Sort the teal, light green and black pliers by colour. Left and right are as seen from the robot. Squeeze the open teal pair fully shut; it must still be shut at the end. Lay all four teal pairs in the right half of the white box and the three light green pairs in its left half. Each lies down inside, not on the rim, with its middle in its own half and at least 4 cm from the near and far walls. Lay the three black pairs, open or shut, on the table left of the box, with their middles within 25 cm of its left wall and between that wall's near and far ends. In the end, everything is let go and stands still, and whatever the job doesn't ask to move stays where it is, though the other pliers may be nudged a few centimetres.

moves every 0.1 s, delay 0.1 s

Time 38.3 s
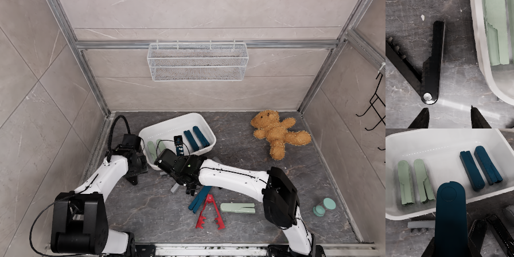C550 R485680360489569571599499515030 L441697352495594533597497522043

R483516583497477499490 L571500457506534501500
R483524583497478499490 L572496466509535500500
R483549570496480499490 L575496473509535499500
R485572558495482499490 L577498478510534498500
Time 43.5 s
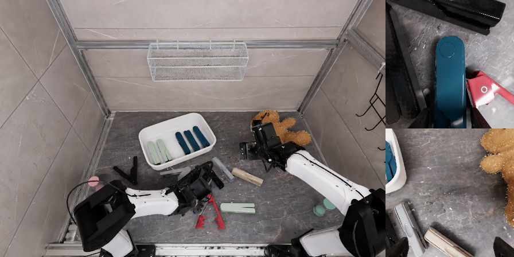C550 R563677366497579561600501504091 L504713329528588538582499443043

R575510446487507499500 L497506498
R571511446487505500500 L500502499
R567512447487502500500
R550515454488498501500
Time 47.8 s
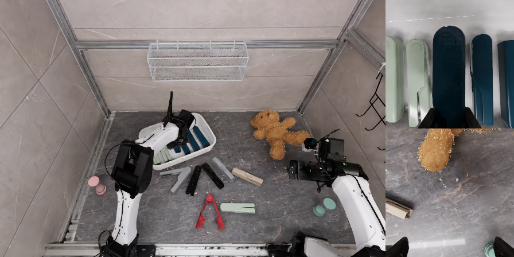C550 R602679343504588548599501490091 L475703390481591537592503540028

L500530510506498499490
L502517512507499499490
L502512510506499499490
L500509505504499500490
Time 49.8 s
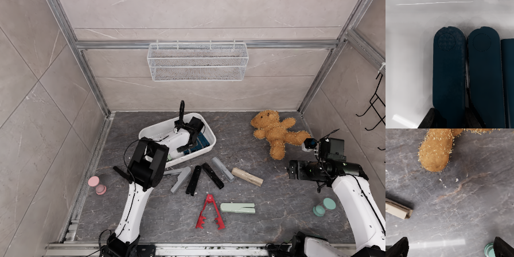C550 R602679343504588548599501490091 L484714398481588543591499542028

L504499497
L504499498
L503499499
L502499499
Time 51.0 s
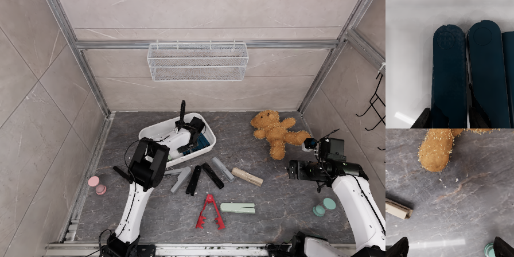C550 R602679343504588548599501490091 L485714397480589541591501542039

L502482501502500499500
L503464500504500498500
L508444492504500498500
L513425484504500498500
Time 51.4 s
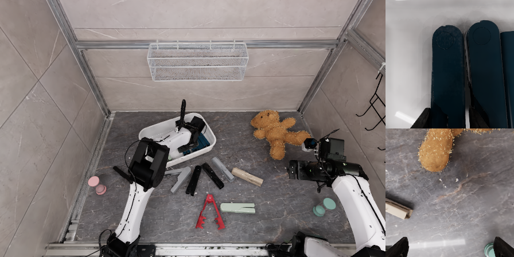C550 R602679343504588548599501490091 L486713397480589540591501542039

L524416470503498497500
L530418457502496498500
L535452441497492500515
L536485431493489503515
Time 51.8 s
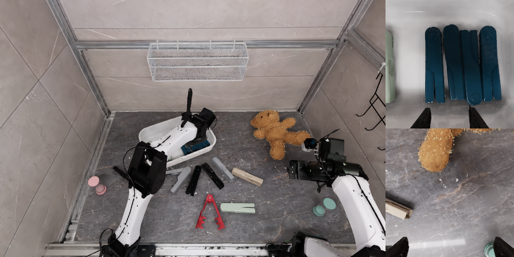C550 R602679343504588548599501490091 L498692389486589544591494541042

L533515429490485504508
L531530433491482504500
L528537440493482504500
L527537444494482503500
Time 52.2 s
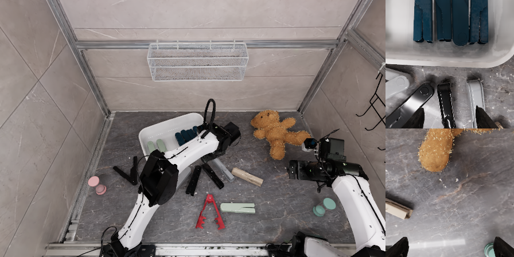C550 R602679343504588548599501490091 L515694368483592536588497548054

L521522456497485501500
L516509466499488499500
L505500482500491499500
L497497492500494500500
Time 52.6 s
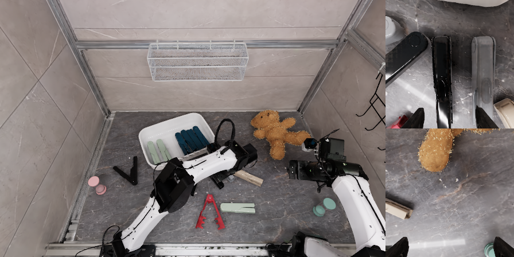C550 R602679343504588548599501490091 L526702353480593531583499556054

L491498499500495502500
L490498500499497502500
L490498500499498503500
L490498500499498503500
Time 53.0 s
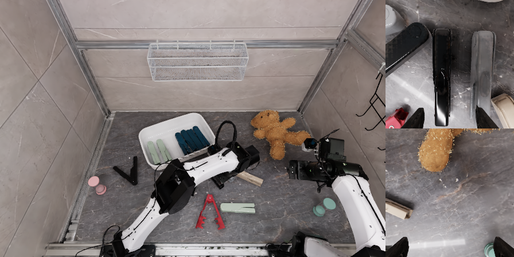C550 R602679343504588548599501490091 L527702351481593531581497559054

L491498500499499503500
L493498501
L495498502
L497499502
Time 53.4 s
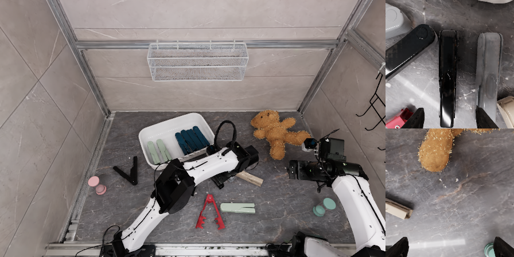C550 R602679343504588548599501490091 L525702351478593529580500560054

L499498502
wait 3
L495510509
L490521516
L489531516500500501500
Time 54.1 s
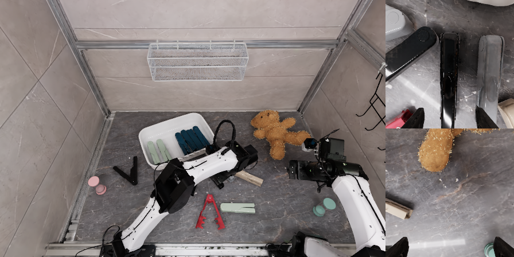C550 R602679343504588548599501490091 L524703352478593529580500560054

L492535511
L499531506
L500531502
L501524501
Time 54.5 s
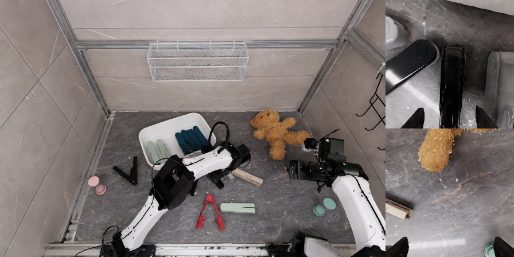C550 R602679343504588548599501490091 L520710356477593528578500562054

L502516501501502499500
L503511500
L501510499
L501507499
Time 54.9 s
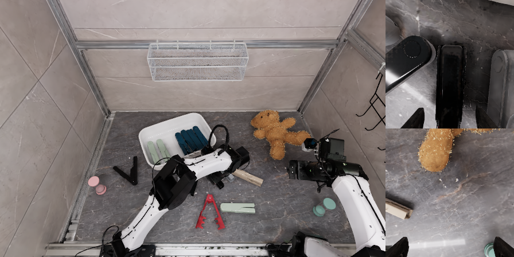C550 R602679343504588548599501490091 L520713356478593529579499562054

L501506499
L500505498
L500503499
hold
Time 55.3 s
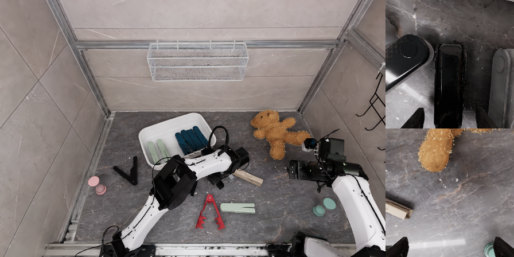C550 R602679343504588548599501490091 L520714356478593529579499561054

hold
hold
hold
hold
L500499500500500501460
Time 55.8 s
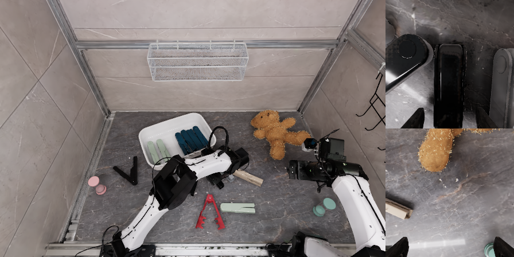C550 R602679343504588548599501490091 L520715356478593530580499561054

L500499500500500501460
L500499500500500500479
L500499500500500500489
L500499500500500500489
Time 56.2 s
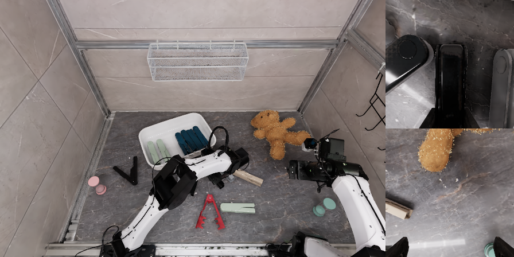C550 R602679343504588548599501490091 L520715356478593530580499561026

L500500500500500500489
L501482500501500499490
L502466501502500498490
L496441503502500498490
L492419505503501497490
L471410510502502497490
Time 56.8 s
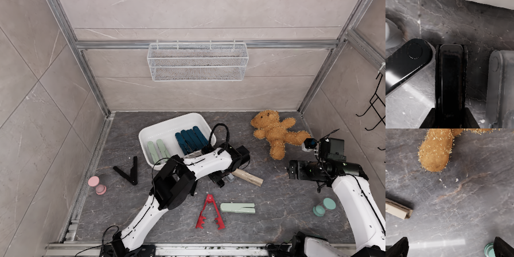C550 R602679343504588548599501490091 L520709356478593529580500560026

L452411515502502498490
L428435521500503500490
L418458525500504502490
L415481525499507503490
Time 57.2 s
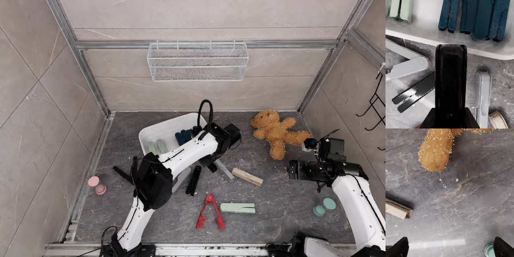C550 R602679343504588548599501490091 L506685362481593532580496560026

L421491529500509501490
L427493534502511498490
L430492536504512496490
L432490537505513495490
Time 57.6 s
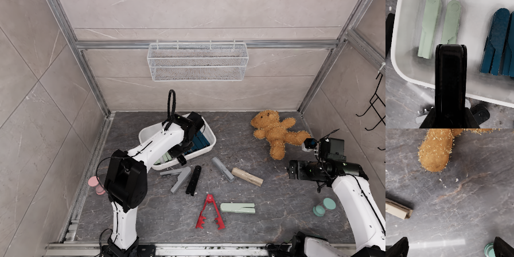C550 R602679343504588548599501490091 L475684370475593527581504559026

L433489537505513495490
L434494539504514495490
L433500539503514496490
L433504539503514496490
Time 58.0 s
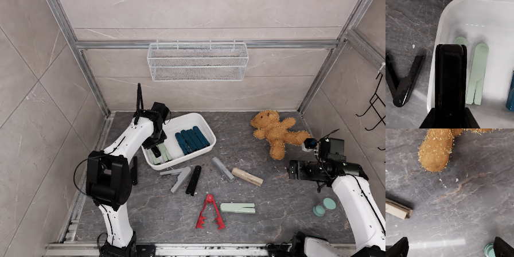C550 R602679343504588548599501490091 L448683380477593528583504555026

L434507540503514496490
L443529541503513496490
L451548539504513496490
L467560533505511496490
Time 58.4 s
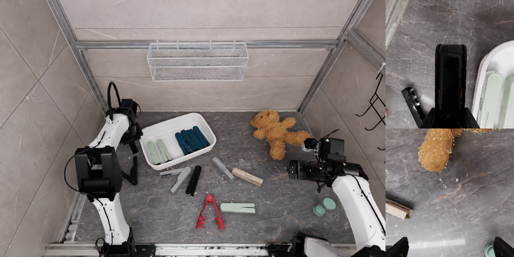C550 R602679343504588548599501490091 L423690388480595525586505550026

L477565528506510496490
L490552524507508496490
L497537524509506497490
L501517524511504498490
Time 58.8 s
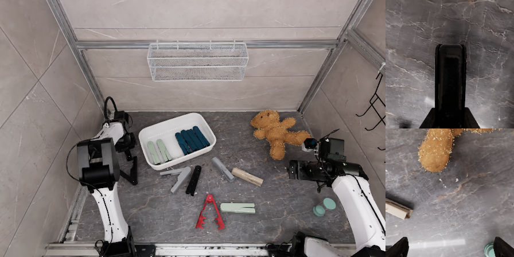C550 R602679343504588548599501490091 L414711390483596522589505544026

L502506522512503498490
L503501518510502498490
L503500514508502497490
L504499512507502497490
